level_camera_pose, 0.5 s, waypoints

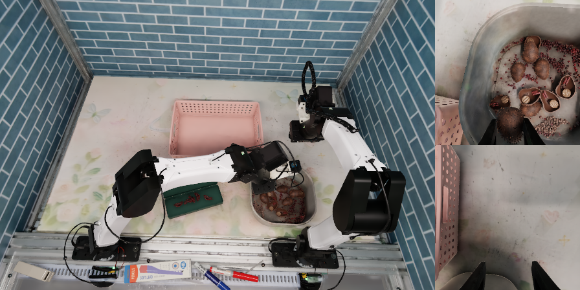R 293 737 499, -3 91 41, 100 1 6, 47. L 186 770 347, 48 85 22, 17 16 -97, 28. Camera 877, 2 85 53, 100 -2 0
R573684375497591541600501506047 L546692337548585522517516403028

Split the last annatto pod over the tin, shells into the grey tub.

R575682377499589545600501502047 L562706329552581526502529404048
